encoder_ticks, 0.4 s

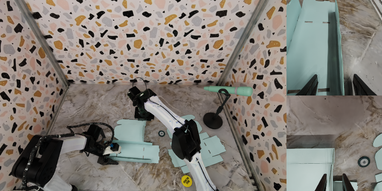R joints 39 134 129 -79 8 42, 389 -27 106, 18 -5 -98, -7 -100 4, 25. L joints -13 97 36 -26 50 78, 200 124 18, -12 -77 -63, -99 9 9, 55. Camera -74 -29 859, 65 2 -76, 2 -100 -1
2490,3576,3510,1155,2138,2523,25,1904,3148,2459,1758,2623,2931,55

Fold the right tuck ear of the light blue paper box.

2492,3563,3502,1164,2145,2526,26,1907,3163,2464,1776,2568,2927,56
